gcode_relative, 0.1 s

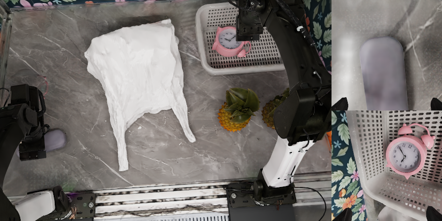R 495 -271 209, 47 0 -88, -88 0 -47, 85. L 202 388 70, -1 35 -94, 99 14 4, 95. Camera -1 -17 894, 31 -1 -95, -6 -100 -1

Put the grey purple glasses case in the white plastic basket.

T1 G91 G1 X-0.3 Y0.0 Z0.4 A0.0 B-0.1 C-0.3 S85.2
T2 G91 G1 X0.0 Y0.0 Z0.0 A-0.1 B-0.1 C0.0 S95.0
